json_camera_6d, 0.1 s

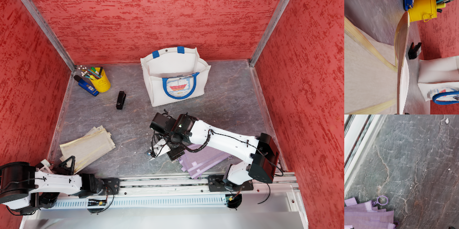R -21 146 795, -25 47 85, -53 -80 28, 77. L -459 205 860, 18 -71 68, 25 -63 -73, 5. Camera 934, -1 -47 -88
{"right": {"position": [-0.021, 0.146, 0.795], "rotation": [-0.808, 0.384, -0.447, -0.535, -0.797, 0.282], "gripper": 0.077}, "left": {"position": [-0.459, 0.205, 0.860], "rotation": [-0.951, -0.302, -0.070, 0.255, -0.634, -0.730], "gripper": 0.005}}

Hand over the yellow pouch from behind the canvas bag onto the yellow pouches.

{"right": {"position": [0.007, 0.152, 0.807], "rotation": [-0.825, 0.427, -0.369, -0.546, -0.771, 0.329], "gripper": 0.078}, "left": {"position": [-0.470, 0.213, 0.863], "rotation": [-0.938, -0.322, -0.128, 0.323, -0.676, -0.662], "gripper": 0.039}}
